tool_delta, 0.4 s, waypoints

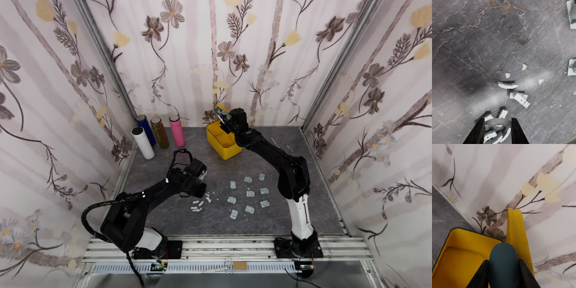R 52 632 703, -33 31 89, 68 -57 45, 32. L -72 831 367, 26 95 16, 91 -19 -36, 28. Camera 897, 1 77 63, 100 -1 0

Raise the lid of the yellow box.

R489573496526499549490 L541489510474530565495
